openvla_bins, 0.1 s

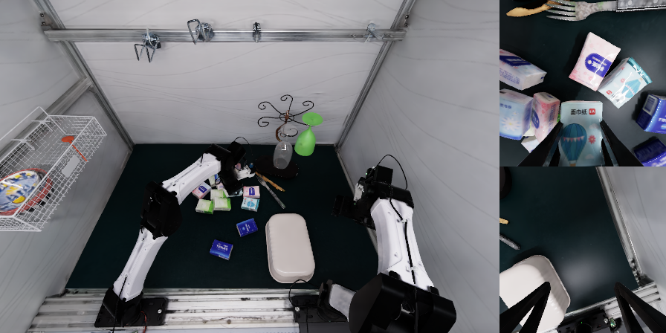R 343 170 676, 10 41 91, 92 31 -24, 89. L -67 98 856, 15 56 82, 49 68 -55, 42. Camera 793, 0 -64 -77

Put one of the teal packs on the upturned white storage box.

128 128 128 128 128 128 255 136 125 117 133 135 127 106
